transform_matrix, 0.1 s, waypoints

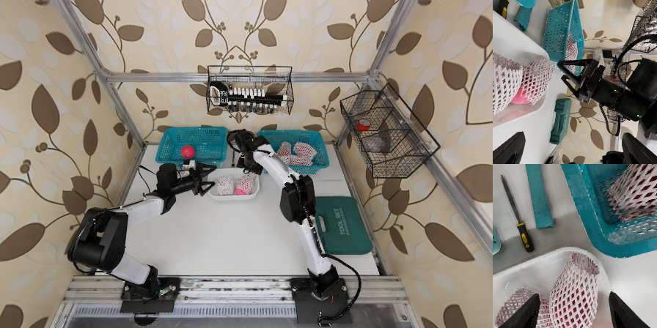R 466 -61 124, 33 0 -94, -34 -93 -12, 67. L 375 96 192, 49 -84 -22, 13 -18 97, 93. Camera -126 -47 890, 63 1 -78, 0 -100 -1
right matrix: 0.880 -0.342 0.331 0.466 -0.362 -0.932 0.000 -0.061 0.309 -0.119 -0.944 0.124; gripper: 0.067
left matrix: 0.862 0.130 0.491 0.375 0.507 -0.183 -0.842 0.096 -0.019 0.974 -0.224 0.192; gripper: 0.093

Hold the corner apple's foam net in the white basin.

right matrix: 0.882 -0.325 0.341 0.468 -0.354 -0.935 0.024 -0.061 0.311 -0.142 -0.940 0.124; gripper: 0.068
left matrix: 0.864 0.124 0.488 0.375 0.504 -0.182 -0.845 0.096 -0.016 0.975 -0.220 0.192; gripper: 0.094
